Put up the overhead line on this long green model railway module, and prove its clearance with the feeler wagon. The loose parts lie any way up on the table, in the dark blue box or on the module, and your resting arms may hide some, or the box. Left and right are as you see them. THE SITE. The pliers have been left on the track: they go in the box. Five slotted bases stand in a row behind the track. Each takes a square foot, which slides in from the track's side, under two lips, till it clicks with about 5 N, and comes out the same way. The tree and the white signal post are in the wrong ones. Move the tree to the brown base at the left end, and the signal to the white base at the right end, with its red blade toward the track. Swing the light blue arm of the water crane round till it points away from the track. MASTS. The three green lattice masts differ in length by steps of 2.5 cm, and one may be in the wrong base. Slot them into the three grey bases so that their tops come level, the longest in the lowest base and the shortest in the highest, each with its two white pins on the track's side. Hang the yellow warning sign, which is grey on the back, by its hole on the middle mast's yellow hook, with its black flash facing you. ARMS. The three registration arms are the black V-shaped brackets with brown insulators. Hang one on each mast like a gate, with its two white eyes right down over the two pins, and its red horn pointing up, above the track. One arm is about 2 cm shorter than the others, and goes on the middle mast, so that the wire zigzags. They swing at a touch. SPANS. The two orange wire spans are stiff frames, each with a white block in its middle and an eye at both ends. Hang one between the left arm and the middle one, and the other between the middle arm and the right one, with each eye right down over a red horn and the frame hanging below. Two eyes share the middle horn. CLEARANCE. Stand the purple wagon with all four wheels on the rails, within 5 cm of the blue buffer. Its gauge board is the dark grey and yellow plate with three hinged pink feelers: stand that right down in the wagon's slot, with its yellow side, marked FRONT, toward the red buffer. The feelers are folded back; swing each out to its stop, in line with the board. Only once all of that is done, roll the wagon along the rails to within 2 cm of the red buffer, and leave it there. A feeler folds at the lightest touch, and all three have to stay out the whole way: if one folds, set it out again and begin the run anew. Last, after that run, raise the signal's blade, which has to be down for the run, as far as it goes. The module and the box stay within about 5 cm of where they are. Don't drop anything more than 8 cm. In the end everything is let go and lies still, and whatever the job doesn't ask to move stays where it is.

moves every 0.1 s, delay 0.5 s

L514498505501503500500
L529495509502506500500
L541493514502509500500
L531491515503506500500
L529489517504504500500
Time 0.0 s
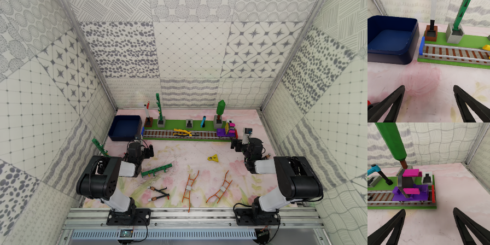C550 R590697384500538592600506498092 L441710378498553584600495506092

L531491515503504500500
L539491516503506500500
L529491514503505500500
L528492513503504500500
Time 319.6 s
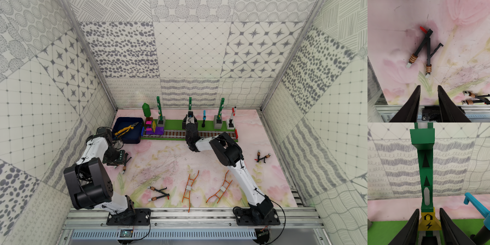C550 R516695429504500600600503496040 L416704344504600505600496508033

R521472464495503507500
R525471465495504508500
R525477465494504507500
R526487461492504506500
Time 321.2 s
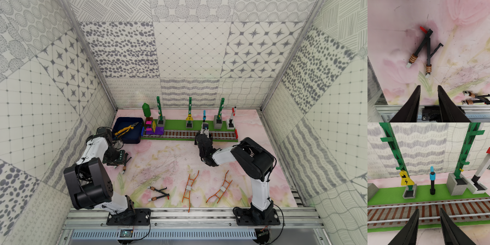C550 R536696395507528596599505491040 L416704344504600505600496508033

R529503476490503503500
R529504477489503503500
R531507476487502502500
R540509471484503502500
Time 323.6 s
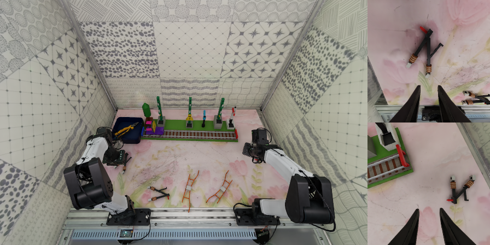C550 R600700363516586548593504462040 L416704344504600505600496508033

R509510495491496503500
R508512496492497503500
R508510498494498503500
R506507500496498502500
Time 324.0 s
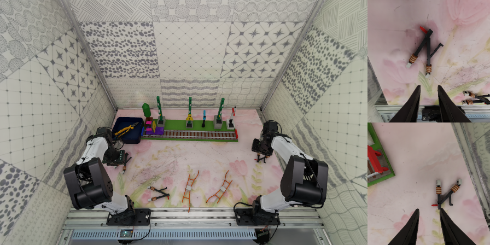C550 R613702365514594532591500459040 L416704344504600505600496508033

R506505500497498502500
R505504500497498501500
R505504500497498501500
R505504501497498501500
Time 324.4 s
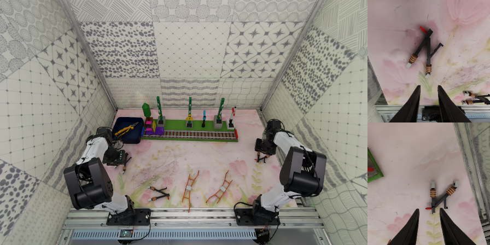C550 R618705365512597523592498460040 L416704344504600505600496508033

R504503500497498502500
R502501499498498501500
R500500498
R499499497
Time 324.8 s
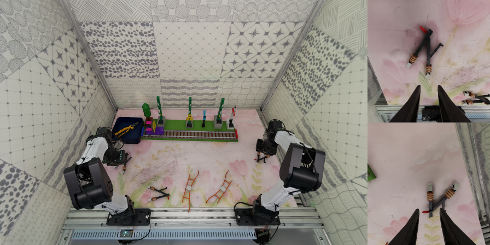C550 R621708366510597520592498460040 L416704344504600505600496508033

R499499497
R499499497
R499499497
R499499498
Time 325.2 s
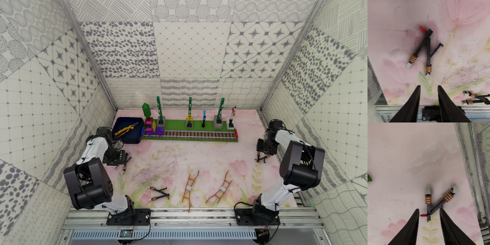C550 R622709367510598519592498460040 L416704344504600505600496508033

hold
hold
hold
hold
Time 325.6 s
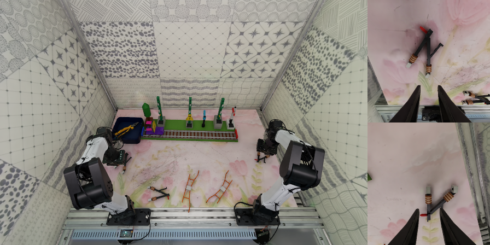C550 R622709366510598518592498461040 L416704344504600505600496508033

hold
R500506502499500500500
R499513504498499499500
R499518505
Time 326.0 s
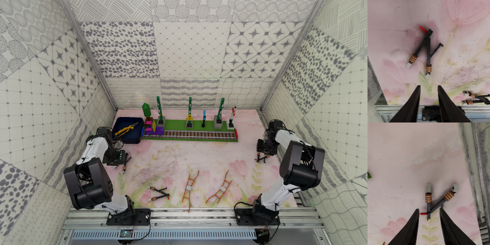C550 R622709366509598517592498462040 L416704344504600505600496508033

R500521505
R501515505
R501514504
R500514502
R499516500
R500517498
R500518497499500500500
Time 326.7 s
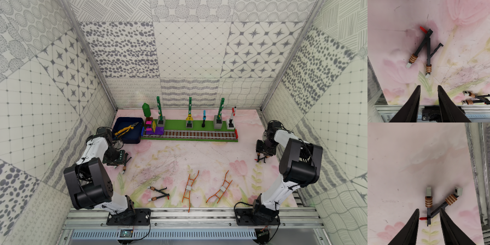C550 R622713367508598515592498462040 L416704344504600505600496508033

R500515497
R499515497
R499514497
R499513496
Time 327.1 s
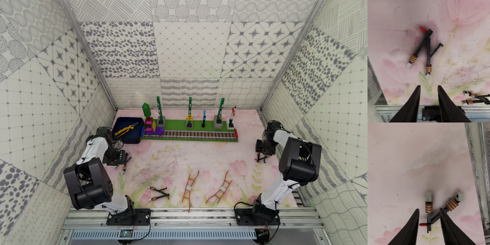C550 R623715368509598517592498462040 L416704344504600505600496508033

R499512496
R499510496
R499510495
R499510495
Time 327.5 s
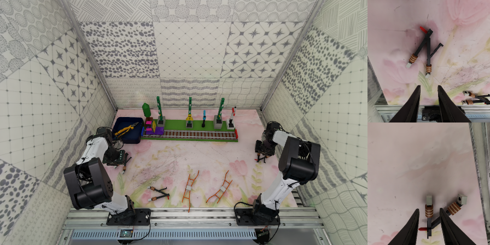C550 R623716369509598517593498462040 L416704344504600505600496508033

R499509495
R499508496
R500505497
R500502499
hold
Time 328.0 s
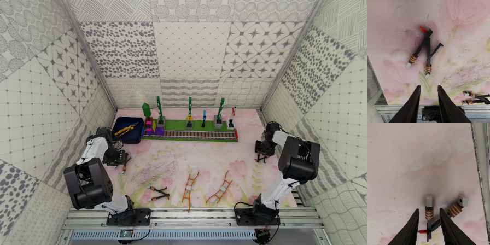C550 R623717369509598518593498462040 L416704344504600505600496508033

hold
hold
R500500500500500500460
R500500500500501500460
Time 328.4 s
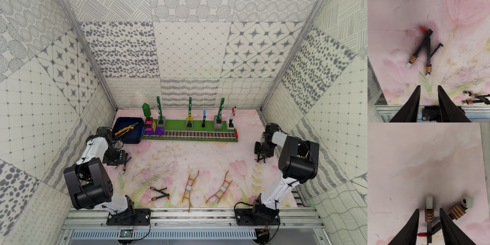C550 R622720368508598516593498462040 L416704344504600505600496508033

R500500500500500500482
R499500500500500500486
R499500500500500500486
R499500500500500500486
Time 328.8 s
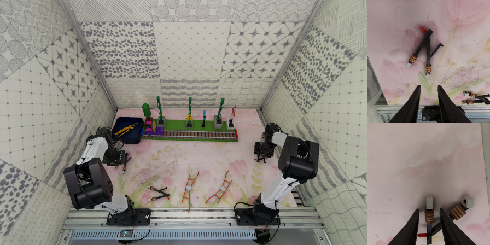C550 R622720368509598516593498462029 L416704344504600505600496508033

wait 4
R499493500
R498487500
R498475500
R499462500
R482447501503499506490
R465437504507498513490
R449435498507497519490
R441437494506497524490
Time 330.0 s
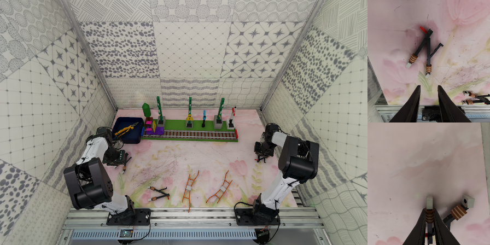C550 R622720368508598516593498462015 L416704344504600505600496508033

R437441492505497526490
R435442493505497528490
R431444498505497529490
R430445503506497530490
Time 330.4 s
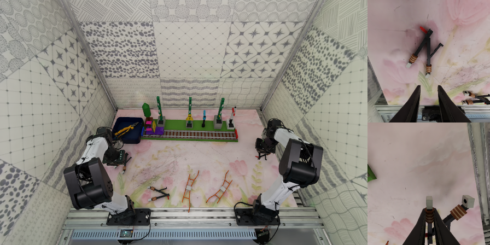C550 R618708368503598518593504464015 L416704344504600505600496508033

R436451507506498528490
R443456508506498526490
R450458509506499524490
R452458511507499523490
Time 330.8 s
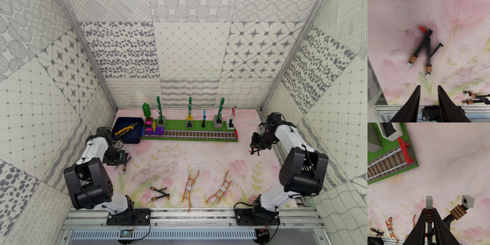C550 R604694367484596523592523468015 L416704344504600505600496508033

R452458514508498523490
R452458517509498522490
R453458520510498522490
R453458522510498523490
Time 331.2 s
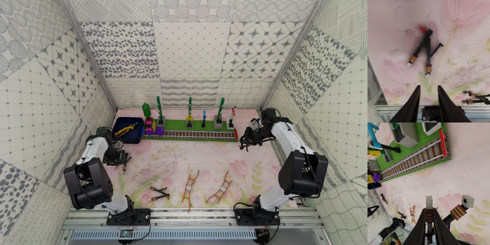C550 R584684370459587525583548472015 L416704344504600505600496508033

R454460523510498523490
R454462526509498523490
R454464527509497523490
R457468527508497521490
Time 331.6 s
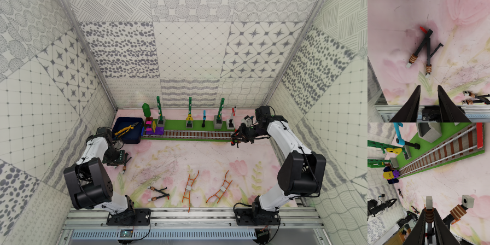C550 R572678372445579526575561473015 L416704344504600505600496508033

R457468527509497521490
R457468528509497522490
R465471523508497519490
R465475523508497518490
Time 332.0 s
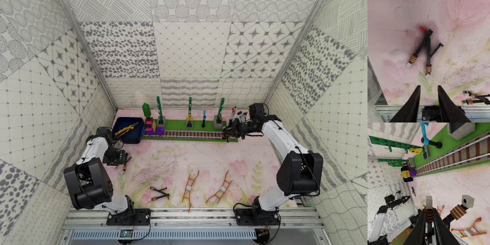C550 R558671377430564530561577479015 L416704344504600505600496508033

R464476524507496518490
R470479520507496515490
R469479524507496515490
R469477528509497516490
